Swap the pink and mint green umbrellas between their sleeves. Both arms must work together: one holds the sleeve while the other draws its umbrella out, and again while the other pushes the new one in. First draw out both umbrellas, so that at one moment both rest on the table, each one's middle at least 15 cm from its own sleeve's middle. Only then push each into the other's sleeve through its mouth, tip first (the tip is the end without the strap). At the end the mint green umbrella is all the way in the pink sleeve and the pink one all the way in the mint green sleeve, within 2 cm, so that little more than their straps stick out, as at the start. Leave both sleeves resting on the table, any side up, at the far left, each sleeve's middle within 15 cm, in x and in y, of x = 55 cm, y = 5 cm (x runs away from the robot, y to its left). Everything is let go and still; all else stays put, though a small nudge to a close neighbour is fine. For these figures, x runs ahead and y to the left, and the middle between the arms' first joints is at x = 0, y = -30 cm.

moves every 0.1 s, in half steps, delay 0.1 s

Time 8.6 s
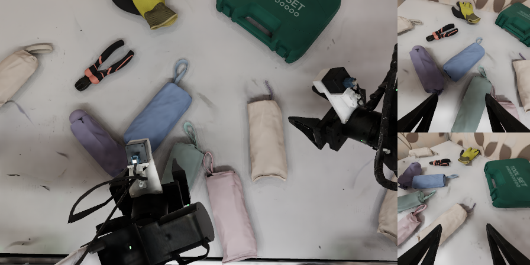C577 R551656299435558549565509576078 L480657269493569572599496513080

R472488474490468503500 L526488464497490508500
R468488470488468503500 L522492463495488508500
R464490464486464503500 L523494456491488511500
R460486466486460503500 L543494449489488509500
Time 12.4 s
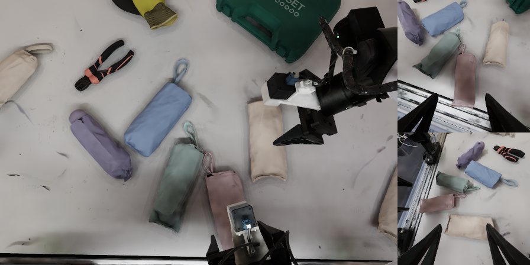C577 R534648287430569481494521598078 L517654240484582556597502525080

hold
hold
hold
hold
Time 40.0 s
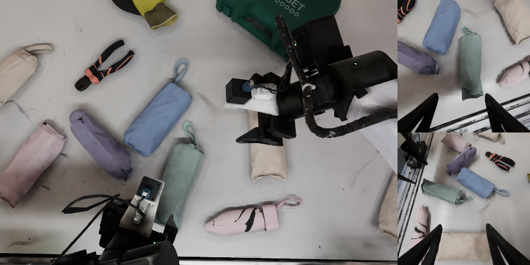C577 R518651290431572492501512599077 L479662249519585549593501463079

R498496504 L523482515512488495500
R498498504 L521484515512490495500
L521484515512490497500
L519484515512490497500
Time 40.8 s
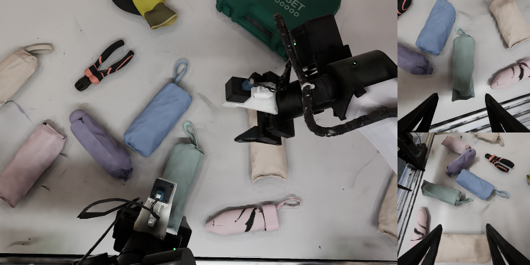C577 R518650290430571493501511599077 L484661248518585549594500466079

L501486518512492499500
L501486518512494499500
L501488514510494499500
L501492510508496499500
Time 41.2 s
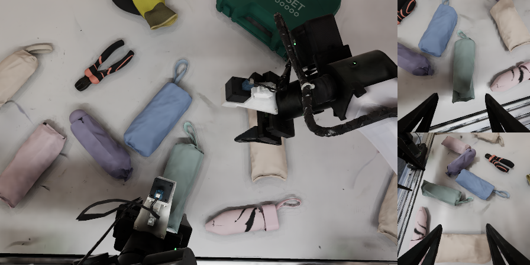C577 R518650290430571493501511599077 L484660249518584552595500467079

L500496506
hold
hold
hold
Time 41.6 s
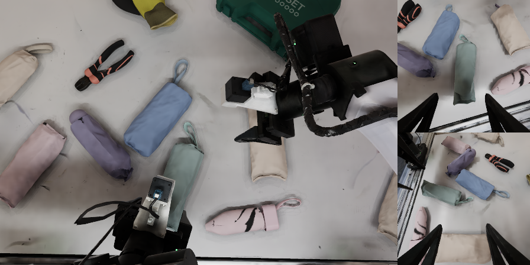C577 R518650290430571493501511599077 L483659251517582555595501469079

hold
L511520511
L519540523498504500500
L519566523
L511578517498506500500
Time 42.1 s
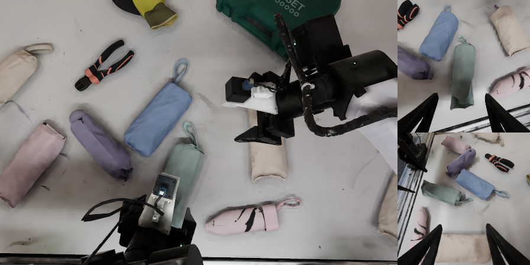C577 R518650290430571493501511599077 L486662253517581555595501469079

L508578505498508498500
L510552501498506496500
L512540501496506494500
L508536501496504494500
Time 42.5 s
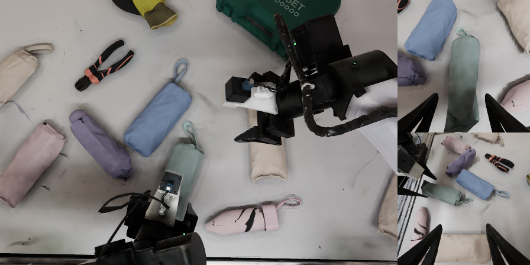C577 R518650290430571493501511599077 L486672254516581556595503468079

L500542498496504498500
L496544494494504500500
L498536494494504500500
L498532494494504498500
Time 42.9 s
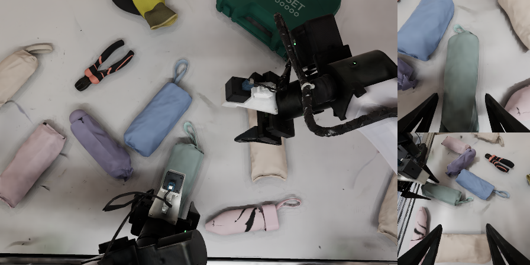C577 R518650290430571493501511599077 L487676255517581556595502468079

L496532494494504500500
L494534494494504500500
L494532494494504502500
L494526494494504500500
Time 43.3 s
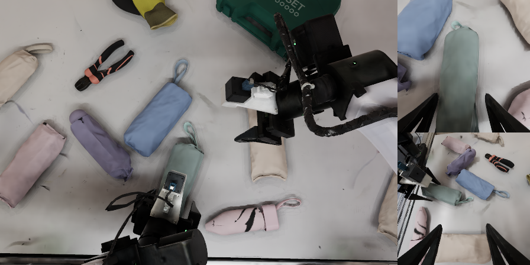C577 R518650290430571493501511599077 L488679255518581556595501468079

L492520495494502500500
L492516493494502502500
L490516493494502502500
L490516493494502502500
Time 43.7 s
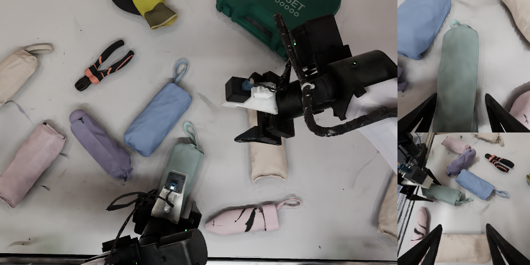C577 R518650290430571493501511599077 L488680255519580556595500468079

L490516493494504502500
L490514493494502502500
L494510496
L498504498
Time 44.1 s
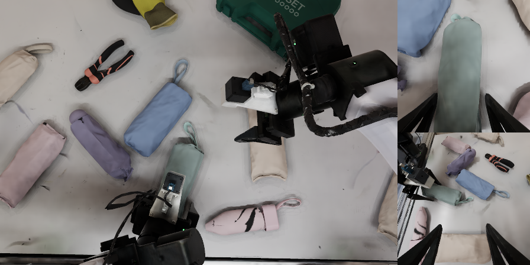C577 R518650290430571493501511599077 L487682254519582555594500467079

hold
hold
hold
hold
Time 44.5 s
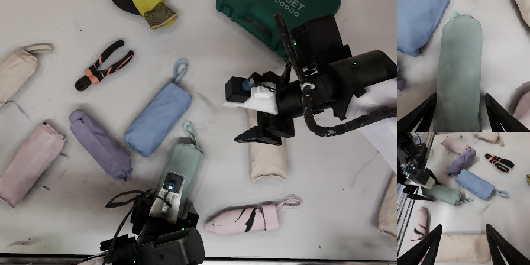C577 R518650290430571493501511599077 L487682254519582554594500467079

L500500500500500502460
L500500500500500502460
L500500500500500502460
L500498500500500500460
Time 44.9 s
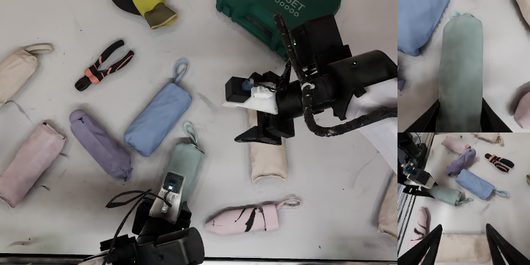C577 R518650290430571493501511599077 L487682254519582554594500467049

L500498500500500500460
L500498500500500500460
hold
hold
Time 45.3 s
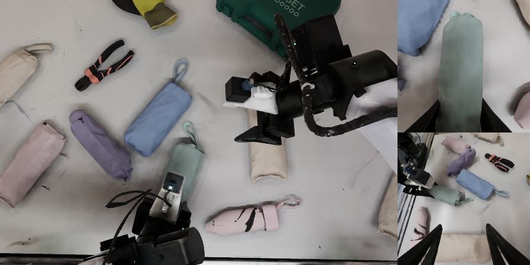C577 R518650290430571493501511599077 L487682254519582554594500467049

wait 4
L500470500
L500442500
L500414502502502500490
L506392508504502496490
L507386512506504494490
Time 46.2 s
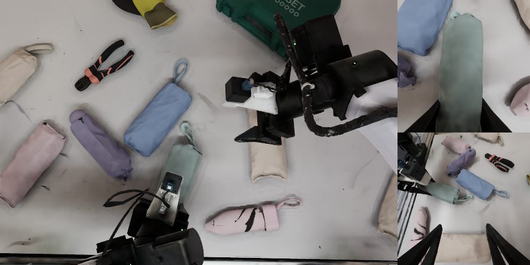C577 R518650290430571493501511599077 L486674253517584552594502466049

L503412512506502496490
L482432527506518498490
L467444542506534500490
L459452555508546498490
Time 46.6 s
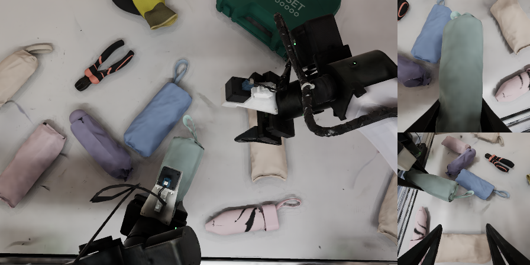C577 R518650290430571493501511599077 L483663257520584551592502461049

L463466554510558497490
L473482550510566497490
L485484551512572493490
L493474553515576489490
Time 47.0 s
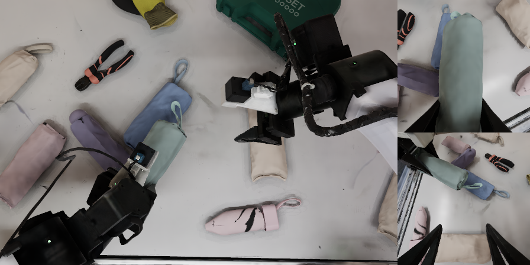C577 R518650290430571493501511599077 L472663264525586545584504446049

L500466556519578483490
L502462558521580481490
L502462560521580481490
R480506499 L504460562521582481490
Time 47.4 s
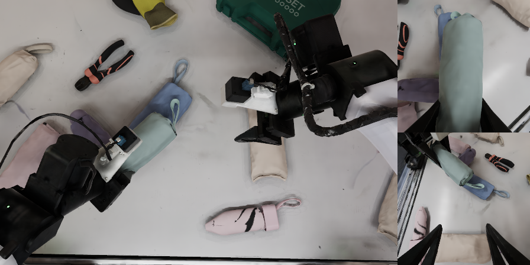C577 R518650290430571493501511599077 L461665273537587533564501423049

R460512501 L504452566525582478490
R442520500 L502450564525582476490
R442522504 L500454556523578479490
R460518507 L510460537521564479490
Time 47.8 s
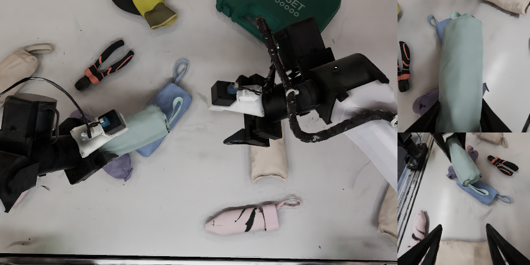C577 R510652289430571491498511599077 L455663283548585521539501408049

R483510509 L512464527519556479490
R497506508 L511466521515550479490
R500504506 L508468526513544479490
R502506502 L508468526511536481490
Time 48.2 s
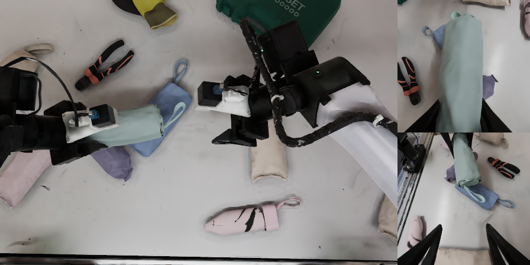C577 R507653290430571493500510599077 L452662288554583513518503402049

R502506502 L515470515511530481490
R502506500 L517470511509526481490
R504506500 L517472511507522480490
R504506498 L513472517505520480490
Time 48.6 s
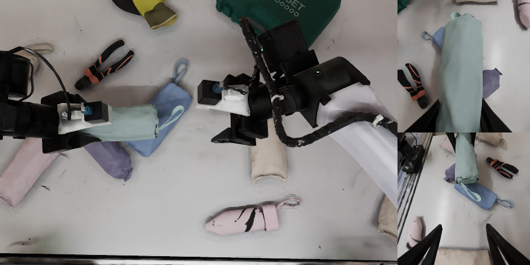C577 R507653290430571493500510600077 L451661289555583508507505400049

R504506498 L511472517505518480490
R502504498 L513472517505518480490
L517474509505514480490
L522474505505510480490
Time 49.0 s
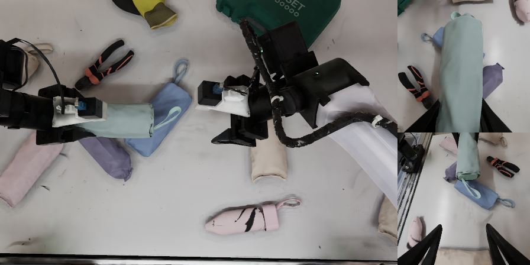C577 R507654290430571493501511599077 L448661292556583504499506400049

L524474500503506480490
L524474502503504482490
L524474504503502482490
L524474506503502482490
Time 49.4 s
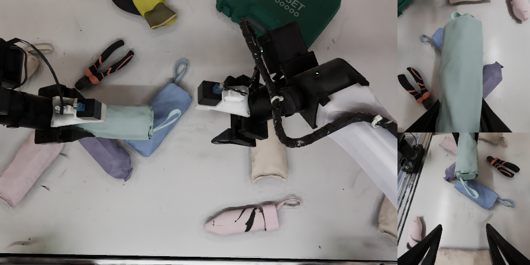C577 R507654290430571493501511599077 L449661292557582503497506400049

L522476507503502482490
L518480505503502486490
L514488501501500488490
L508494499500500494490
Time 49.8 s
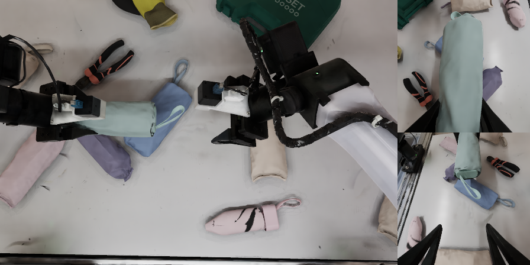C577 R507654290430571493501511599077 L451658292562579504497508400049

L504496500
hold
hold
hold
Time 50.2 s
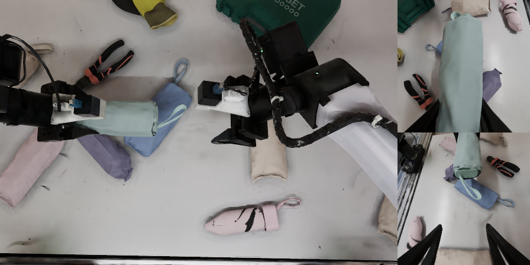C577 R507654290430571493501511599077 L452658292563577504497508400049

R480500501500500498500
R458502503
R430502504500500496500
R408498510502500496500
R411490518504502496500
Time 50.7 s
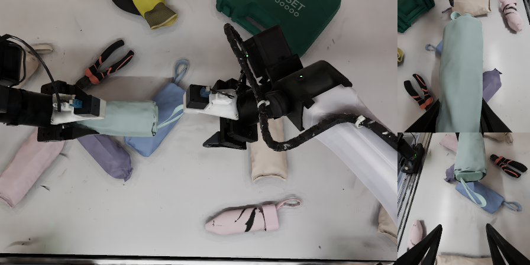C577 R500656289432573490500513599077 L452658292563577504497508400049

R417488519504506498500
R427488521502508498500
R433490518502506498500
R447490515
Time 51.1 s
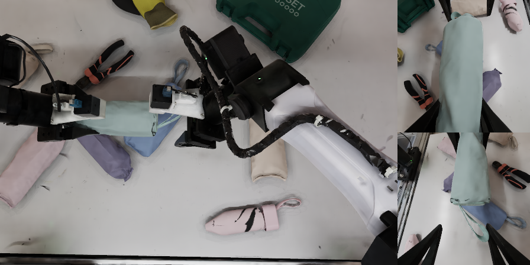C577 R489656289434574490500513599077 L452658292563577504497508400049

R455490513
R463490512
R463488512
R465488512
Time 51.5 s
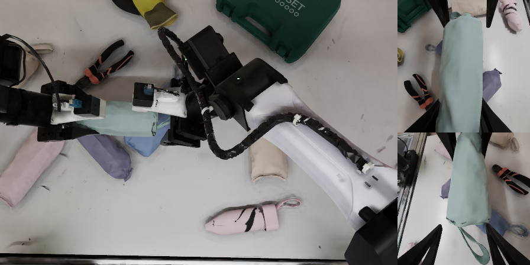C577 R483657290435575491502514599077 L452658292563577504497508400049

R467488510
R469486510504502504500
R469486510504502504500
R469486510506500504500
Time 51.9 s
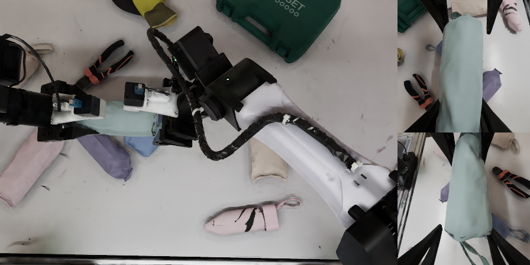C577 R480657290435575491503514599077 L452658292563577504497508400049

R471486512506500504500
R479488511506500504500
R485488511506500504500
R487488511506500504500
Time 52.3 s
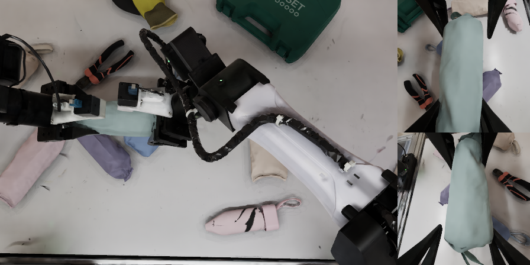C577 R478657290435575491502514599077 L452658292563577504497508400049

R487486511504500504500
R487488509504500504500
R488488507
R492494502
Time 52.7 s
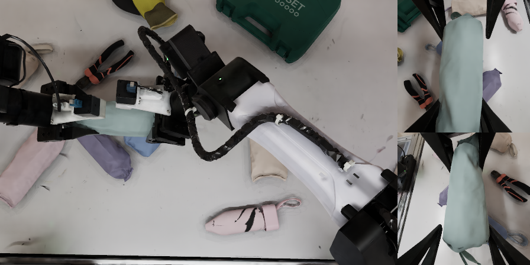C577 R477656291434575492503513599077 L451658292563578504497508400049

R494496502
R496498502
hold
hold
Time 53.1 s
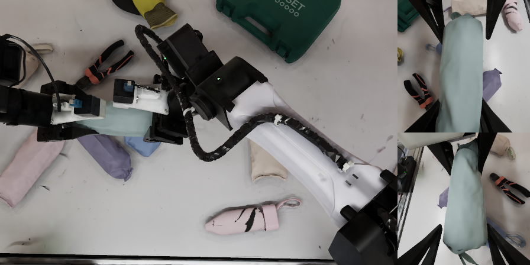C577 R476655292434575493502512599077 L451658292563578504497508400049

hold
R500500500500500500460
R502500500500500500460
R502502500500500500460
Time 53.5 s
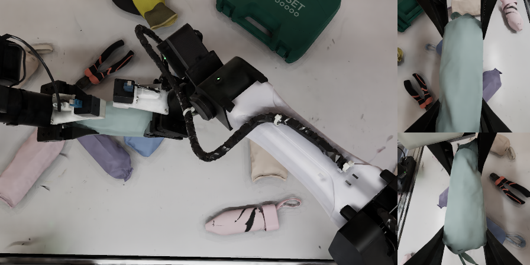C577 R476655292434575492502512599055 L451658292563578504497508400049

R502500500500500500460
R502500500500500500460
R502502500500500500460
R512500501
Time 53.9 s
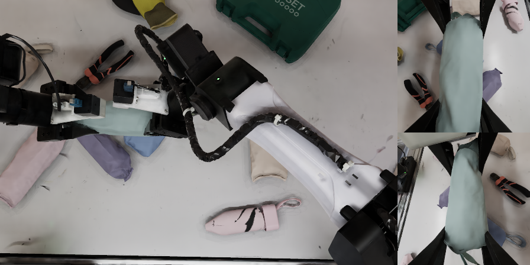C577 R476655291434574492502512599052 L451658293563578504498507400049

R522500501
R544498499500500496490
R566494496
R596490494499498492490
R616488497499500490490
R608486495499500490490
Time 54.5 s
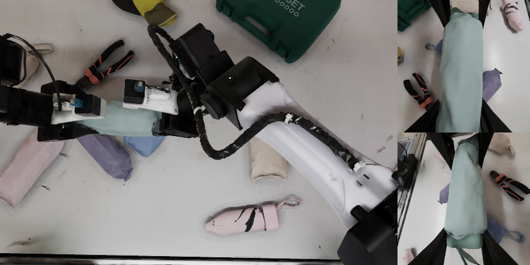C577 R482656292434574492501512599052 L451658293562578504497507400049

R606484493501500492490
R608482493
R600480492
R602478492
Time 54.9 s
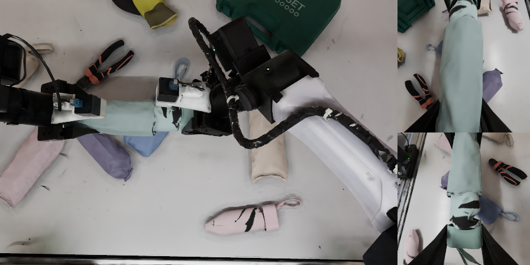C577 R497655292436576491502513599052 L452658293563578505497508400049

R596476492 L500502496
R592476492 L500502496
R570476492 L500502496
R558476490 L498504496
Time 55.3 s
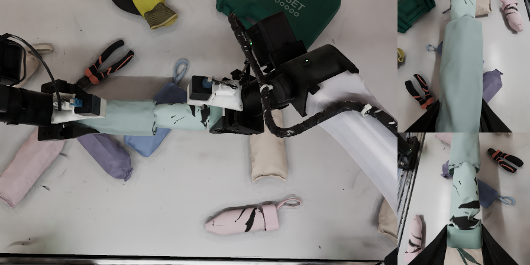C577 R510655293438578492504513599052 L452658292563577504497507400049

R543472483502496504490
R539466480502494506490 L498502502
R533462480502494508490 L498502502
R531462482502496508490 L498502502
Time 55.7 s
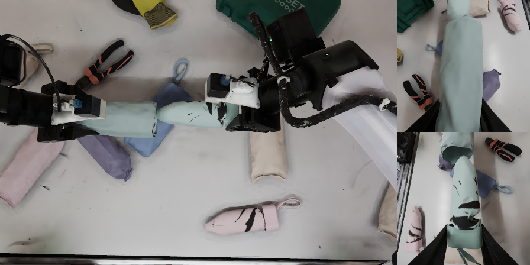C577 R516656293439579492504513599052 L452658292563577503497507400049

R525462480503496510490 L498504502
R521464477501496510490 L498504502
R521464477501496510490 L498504502
R519462477501496510490 L498504502
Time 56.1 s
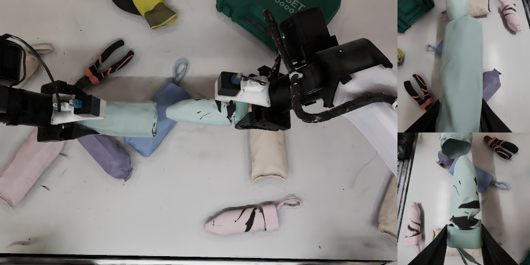C577 R519655294439579493504511599052 L452658292563577504497508400049

R513462477501496510490
R507462478501496510490 L500504500
R503464478501496510490 L500504498
R501464478499498510490 L500504498
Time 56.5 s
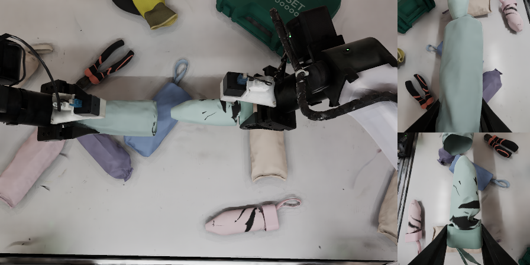C577 R521655294440579493503511599052 L452658293563577505497508400049

R501464480501498510490 L500504498
R501464480501498510490
R499468482501498510490
R497478488499498510490
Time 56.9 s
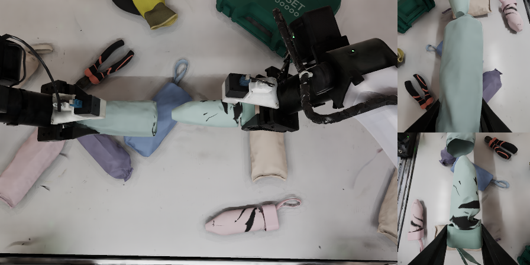C577 R522652293439579494503510599052 L452658293563577504497508400049

R496492492496498506490
R498502496
R498504498
R498506500
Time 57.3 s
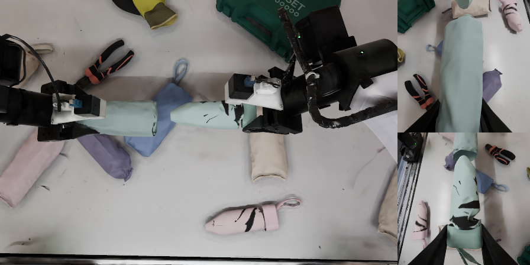C577 R522650291436577493502511599052 L452658293563577504497508400049

R500506502
R500506502
R500506502
R500506502
R500506502
R500506502
R500506502
R487512487502492500490 L474500500
R476518471504484500490 L450500501
R461526452506474502490 L432500500
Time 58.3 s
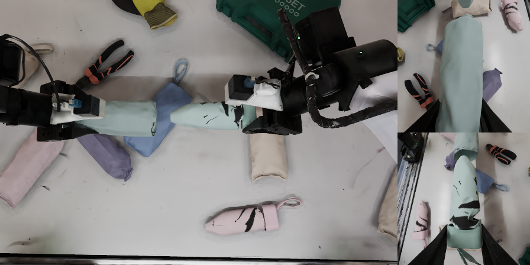C577 R522651290436577492501512599052 L450658293563578505498508400049

R446524441512466503490 L430500500
R451514449514468505490 L450498499500506498490
R451510451516468507490 L474496498500508498490
R449508453519466509490 L494496496500508498490
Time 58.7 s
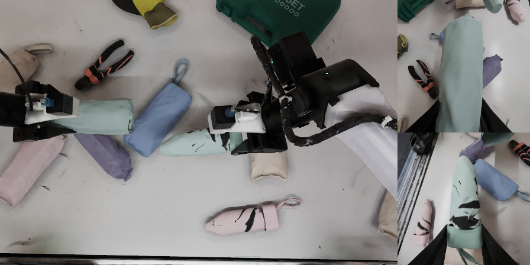C577 R515658280439577481484512598052 L439659293562578506500508400049

R453506455519468509490 L500494498500506498490
R458522463517472509490 L500494502
R466540474515480509490 L500494502
R473554482515484509490 L500494502
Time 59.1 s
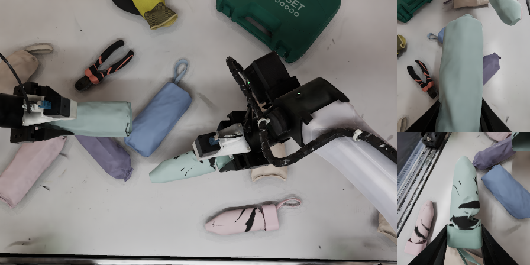C577 R509664273440576476470507595052 L439658292562578505498508400049

R477558489512488507490 L500496502
R480554499510492507490
R484548507508496505490
R487538509506496506490
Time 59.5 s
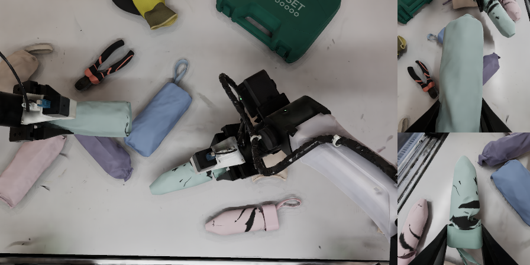C577 R508674271440576475466504594052 L439658292562578504497508400049

R486530507506496506490
R488520505504498504490
R492516501
R492514499
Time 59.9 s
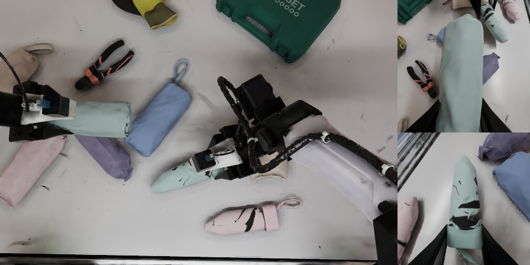C577 R507678272439576476466502594052 L439658292562578504497508400049

R494518498
R494520496
R494520496
R494514496
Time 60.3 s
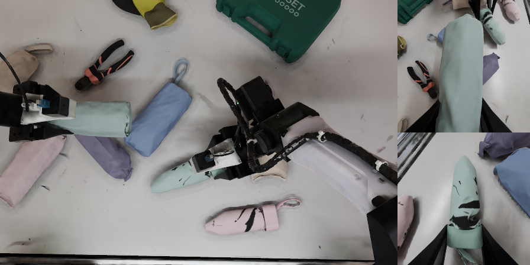C577 R507680272439576477466502594052 L439658292563578504497508400049

R494508498
R494504498
R494502496
R494502496
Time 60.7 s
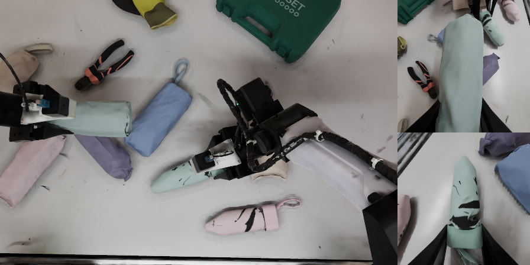C577 R507681272439576477466501594052 L439658292563577504497508400049

R496502494
R496502494
R496502494
R496500496
